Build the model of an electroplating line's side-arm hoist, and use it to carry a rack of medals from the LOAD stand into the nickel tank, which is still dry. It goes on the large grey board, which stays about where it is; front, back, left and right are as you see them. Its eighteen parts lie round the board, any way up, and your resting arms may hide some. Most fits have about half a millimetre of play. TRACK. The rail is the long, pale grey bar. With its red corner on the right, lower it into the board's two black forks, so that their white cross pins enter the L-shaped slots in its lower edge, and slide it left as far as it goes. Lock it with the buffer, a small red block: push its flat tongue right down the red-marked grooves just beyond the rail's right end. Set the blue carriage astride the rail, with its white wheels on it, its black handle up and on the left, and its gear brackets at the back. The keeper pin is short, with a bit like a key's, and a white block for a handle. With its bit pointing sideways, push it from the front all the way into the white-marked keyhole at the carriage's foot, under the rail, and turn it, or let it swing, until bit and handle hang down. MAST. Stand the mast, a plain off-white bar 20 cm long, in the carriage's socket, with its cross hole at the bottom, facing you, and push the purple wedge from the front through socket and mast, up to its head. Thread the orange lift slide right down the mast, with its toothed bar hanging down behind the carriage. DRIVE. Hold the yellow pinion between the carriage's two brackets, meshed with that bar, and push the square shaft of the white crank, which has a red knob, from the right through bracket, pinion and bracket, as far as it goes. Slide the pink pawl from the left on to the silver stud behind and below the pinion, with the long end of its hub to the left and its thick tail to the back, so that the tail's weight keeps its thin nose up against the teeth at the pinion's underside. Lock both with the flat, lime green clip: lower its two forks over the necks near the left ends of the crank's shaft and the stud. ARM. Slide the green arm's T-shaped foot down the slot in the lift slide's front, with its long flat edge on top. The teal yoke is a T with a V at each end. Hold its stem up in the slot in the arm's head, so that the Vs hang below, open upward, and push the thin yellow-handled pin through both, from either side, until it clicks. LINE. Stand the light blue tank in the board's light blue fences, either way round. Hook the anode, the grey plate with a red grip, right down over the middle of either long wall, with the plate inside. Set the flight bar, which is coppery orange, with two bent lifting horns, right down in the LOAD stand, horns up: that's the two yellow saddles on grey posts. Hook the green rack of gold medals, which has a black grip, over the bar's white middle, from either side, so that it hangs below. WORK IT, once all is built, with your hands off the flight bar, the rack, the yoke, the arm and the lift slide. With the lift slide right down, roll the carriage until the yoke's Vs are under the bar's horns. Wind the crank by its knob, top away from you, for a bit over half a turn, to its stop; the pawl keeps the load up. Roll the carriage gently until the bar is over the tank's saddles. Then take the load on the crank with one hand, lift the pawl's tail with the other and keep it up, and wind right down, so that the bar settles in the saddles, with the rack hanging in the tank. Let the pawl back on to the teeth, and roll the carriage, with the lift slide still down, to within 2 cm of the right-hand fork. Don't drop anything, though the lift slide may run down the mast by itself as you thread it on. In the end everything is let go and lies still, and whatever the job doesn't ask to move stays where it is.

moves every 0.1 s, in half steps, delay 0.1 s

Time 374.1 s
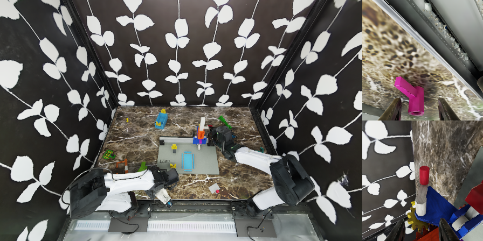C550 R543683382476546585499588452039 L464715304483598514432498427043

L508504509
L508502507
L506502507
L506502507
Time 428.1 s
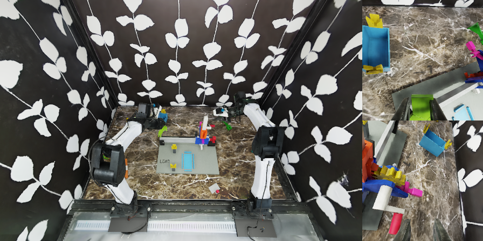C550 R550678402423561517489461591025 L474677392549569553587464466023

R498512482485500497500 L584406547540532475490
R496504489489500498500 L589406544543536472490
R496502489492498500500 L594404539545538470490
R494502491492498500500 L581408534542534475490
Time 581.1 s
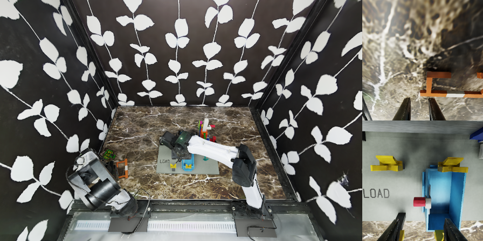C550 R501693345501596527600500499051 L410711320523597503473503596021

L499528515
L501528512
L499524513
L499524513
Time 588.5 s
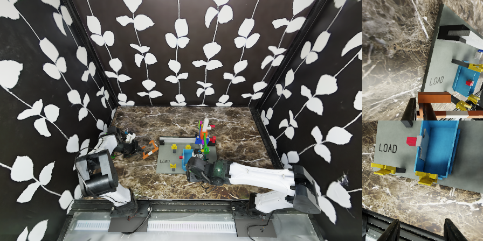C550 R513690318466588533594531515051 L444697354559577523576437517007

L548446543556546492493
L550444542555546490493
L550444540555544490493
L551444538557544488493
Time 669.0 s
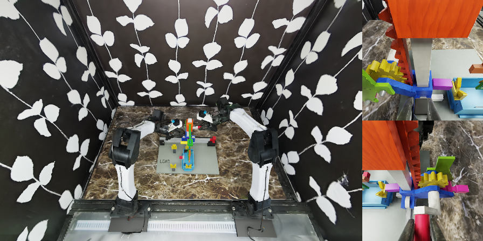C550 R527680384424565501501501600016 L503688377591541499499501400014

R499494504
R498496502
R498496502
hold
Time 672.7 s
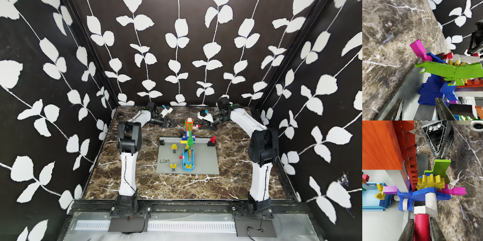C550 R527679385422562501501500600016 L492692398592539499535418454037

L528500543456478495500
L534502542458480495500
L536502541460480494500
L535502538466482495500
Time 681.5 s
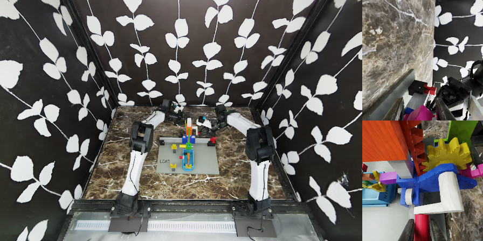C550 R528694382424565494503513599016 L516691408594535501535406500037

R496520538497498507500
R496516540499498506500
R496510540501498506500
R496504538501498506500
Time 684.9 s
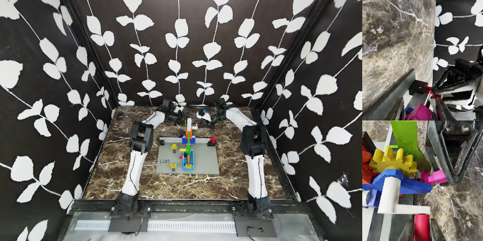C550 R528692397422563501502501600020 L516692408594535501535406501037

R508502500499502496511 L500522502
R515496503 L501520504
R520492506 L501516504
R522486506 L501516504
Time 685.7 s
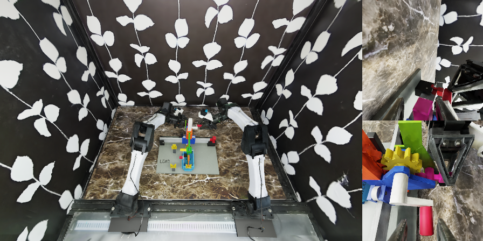C550 R531691395422563499501504600033 L515698407593536500536407502037

R526478505505502495500 L474500504
R519484502 L476500501
R511490502 L479498498
R509490502505500497500 L479498498
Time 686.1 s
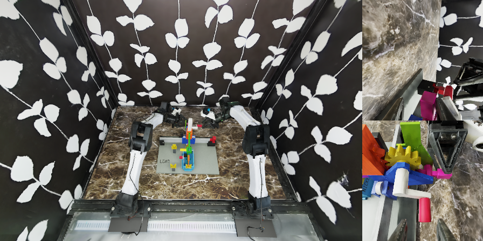C550 R534689396422563499502504600033 L512698408593536501536407501037

R507490505505502497500 L477498499
R508490507505502497500 L475496499
R508490507505502497500 L478496501
R508490507505502497500 L484494499
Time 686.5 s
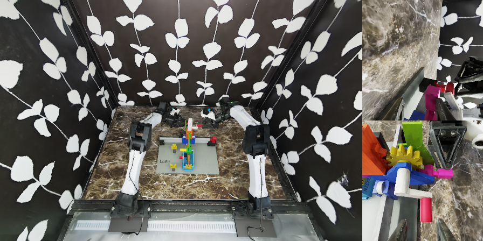C550 R534689395422563498501504600033 L509699408593536501536407502037

R505490505505502497500 L490492500
R505490505505502497500 L494492499
R503492503 L496492501
R502492502 L496492501
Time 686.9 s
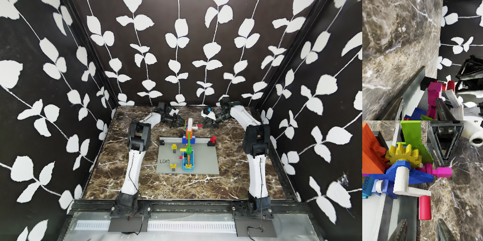C550 R535688396423563499502504600033 L507699408593536501536407502037

R500496502 L497492503
L497492503
R500508498 L497492503
R500508498 L499492504
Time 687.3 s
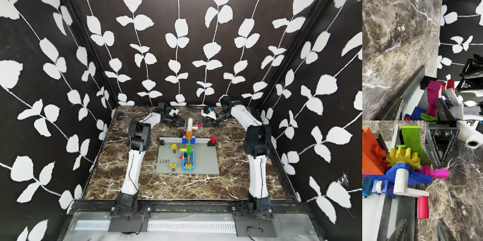C550 R535687396423564501502501600033 L507699408593536500536407501037

R500508498 L501494504
R499506496 L500496502
R500506498
R500504498
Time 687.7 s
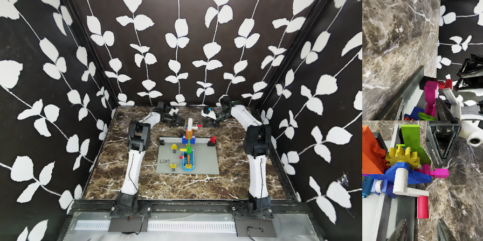C550 R535687396423564501502501600033 L507698408594535500535406500037

hold
hold
R505494497 L487498499
R511484494498502498500 L477492497502502502500
R523462483497508497500 L459484490515506501500
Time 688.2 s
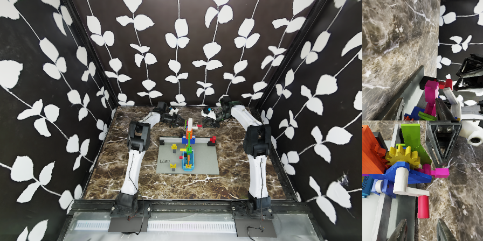C550 R535687396423564501502501600033 L506698408594535500535406500037

R533440472497514495500 L450472484525510503500
R542412450498522492500 L451462474542516503500
R547396435498530490500 L459450462552520503500
R549398416497536488500 L469436451562526503500
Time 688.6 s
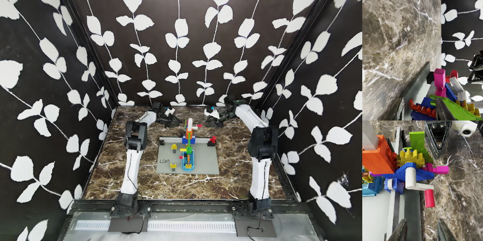C550 R540679391425566505509503600033 L498699407593537500537408489037

R552408409497542488500 L477428450568528502500
R555430402496548491500 L481430451572530501500
R556446400496552493500 L483440448572530501500
R556468400497556495500 L485450448570530503500
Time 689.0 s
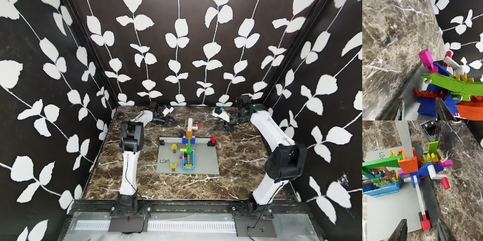C550 R548663372431570519529503596033 L494693401593538499534416458037

R557480402500558498500 L487452448570528503500
R552496417502556500500 L489452447570528503500
R549506432502554502500 L489452449570528503500
R540514457503546503500 L489456451572528503500
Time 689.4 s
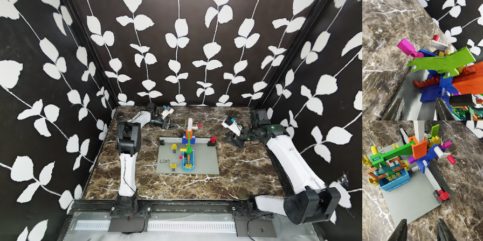C550 R556660352439571535553503585033 L493690393592538498526433430037

R534518470503540503500 L489460449572528503500
R526514486505532503500 L491466449570528503500
R520510496505524503500 L493466450570528503500
R512502510507516503500 L498470451566528504500
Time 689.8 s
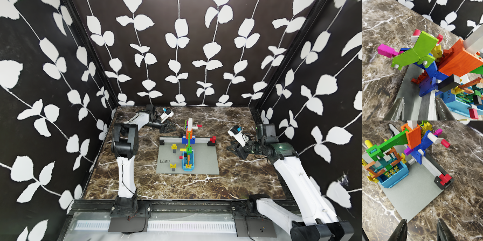C550 R560663343445570546567504574033 L491686386592538498515459410037

R508498517504510501500 L500474453562526505500
R507496521504506501500 L505480458554522505500
R504496520506504499500 L510484461546518504500
R504496518506504499500 L516488472538514504500
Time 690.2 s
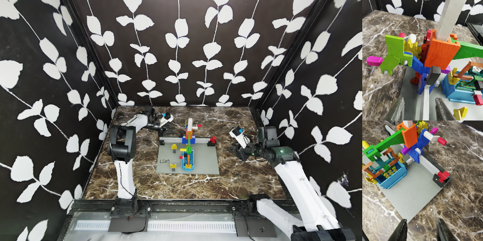C550 R561663342447570548570504571033 L491685380592539497504484401037

R502496518506502499500 L524490476529510504500
R501498514 L519488484521506504500
R500500510 L510486490515504505500
R501502506 L503482495511500504500
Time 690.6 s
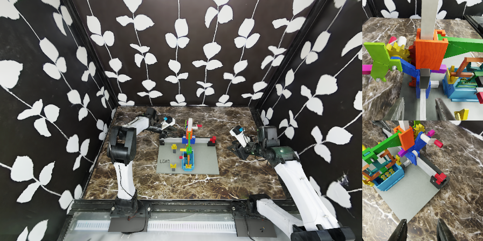C550 R561663344448569550571503570033 L493686378592539497499495400037

L503482493509500504500
L503482493507500505500
L502482491505500505500
L502484491
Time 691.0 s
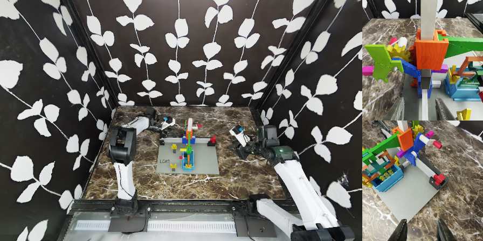C550 R561663344448569551571502570033 L493685378592540498498498400037

L502492491
L501502494
L499508494
L499506496
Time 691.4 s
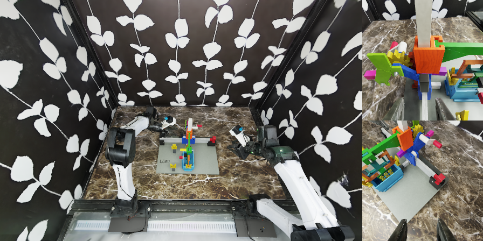C550 R562663344448569551571502570033 L494683377591541499498501400037

L500504498
hold
hold
L508504500
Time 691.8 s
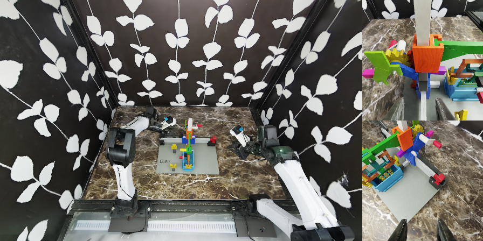C550 R562663345448569551571502570033 L494684377591541499498500400037

L516508501
L527512500
L531514501
L524510507
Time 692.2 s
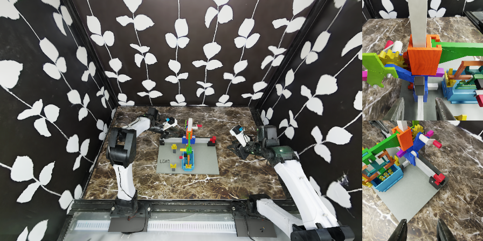C550 R562663345448569551571502570033 L496685376591541497497499400037

L521510510
L517508513
L517510511
L514508509
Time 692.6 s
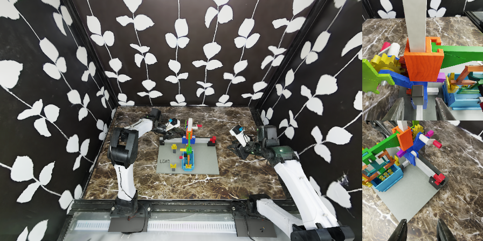C550 R562663345448569551571502570033 L500686375591542497497499400037

L512508508
L514510507
L516512507
L514510507
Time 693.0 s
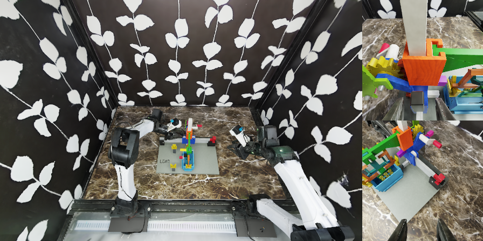C550 R562663344448569551571502570033 L502687375591542497497499400037

L508508510
L504506511
L502506510
L502508508
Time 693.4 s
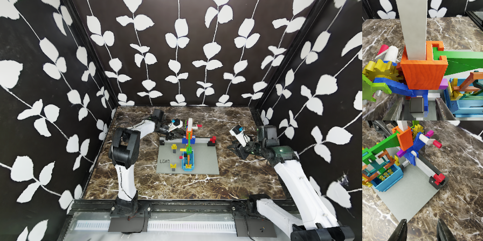C550 R562663344448569551571502570033 L503687375591541497497499400037

L502508508
L501508506
L501508504
L500510502
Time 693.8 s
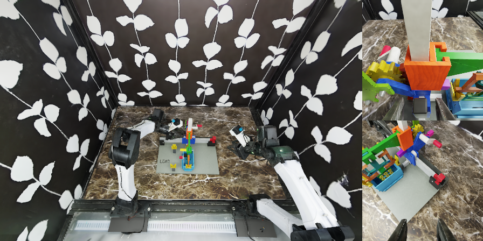C550 R562663344448569551571502570033 L503687376591541499498501400037

L500510500
L500508500
L500504498
hold
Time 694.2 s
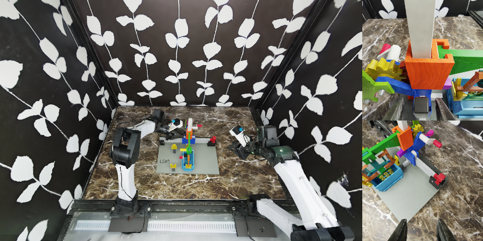C550 R562663344448569551571502570033 L503688377591541498498500400037

hold
L500500500502500500495
L500500500502500500495
L500498500502500500495
L500496500502500500495
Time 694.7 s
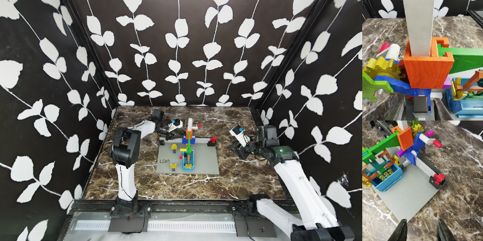C550 R562663344448569551571502570033 L503688376591541498498500400032

L500496500502500500495
L500496500500500500495
L500496500500500500495
L500496500500500500495
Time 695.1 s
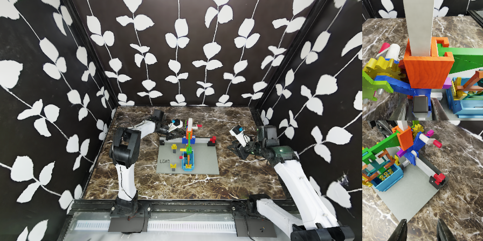C550 R562663344448569551571502570033 L503688376591541498498500400026

L500496500500500500495
L500496500500500500495
L500496500500500500495
L500496500500500500495
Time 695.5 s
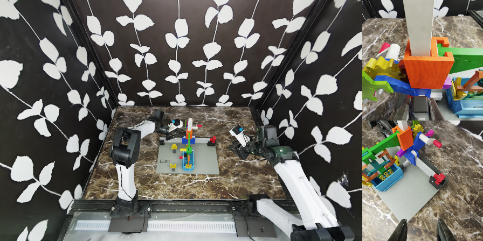C550 R562663344448569551571502570033 L503688376591541498498500400019

L500496500500500500495
L500496500500500500495
L500496498500500498495
L500496498500500498495
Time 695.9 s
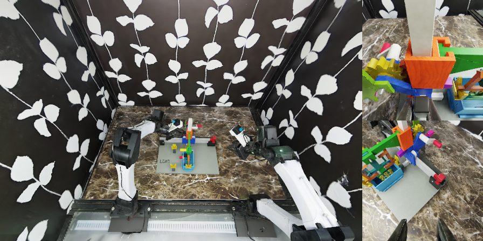C550 R562663344448569550571502570033 L503688377591542499499501400014

L500498498498500498495
L500496498500500498508
hold
hold
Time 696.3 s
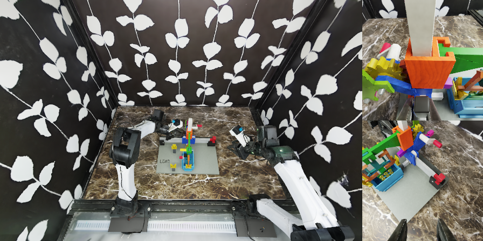C550 R562663344448569550571502570033 L503688377591542499499501400014

hold
hold
hold
hold
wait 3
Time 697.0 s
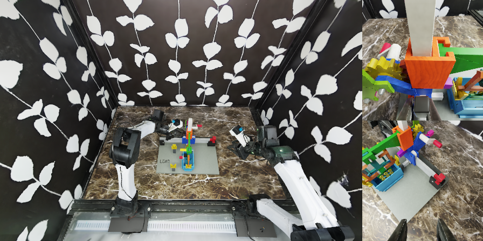C550 R562663344448569550571502570033 L503688377591541499499501400014

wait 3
L512498497
L524498497
L540498497
L559496498
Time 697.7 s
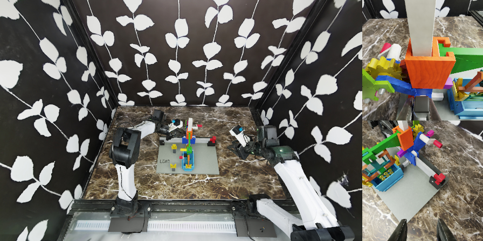C550 R562663344448569550571502570033 L504688377591541499499500400014

L569496497
L569498497
L555498498
L551498499
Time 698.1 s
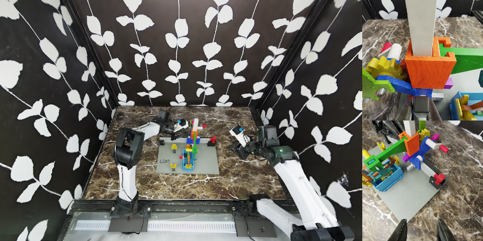C550 R562663344448569550571502570033 L512688376590543501500501400014

L547498498499504496500
L547498498499506496500
L545498499499506496500
L541498499499506496500
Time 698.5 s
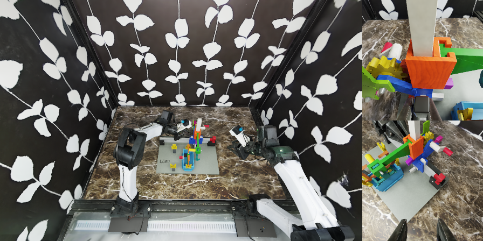C550 R562663344448569550571502570033 L515688376590543501501501400014

L541498499499506496500
L541498499499506496500
L541498499499506496500
L538498498499506496500
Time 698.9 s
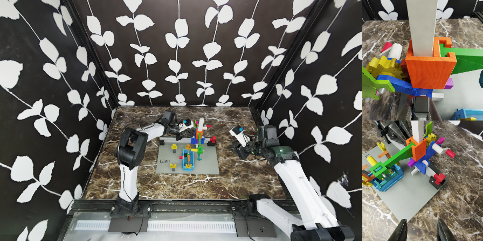C550 R562663344448569550571502570033 L518688376590543501501500400014

L533500499499506496500
L529500500499506496500
L526500498499506496500
L524500499499506496500
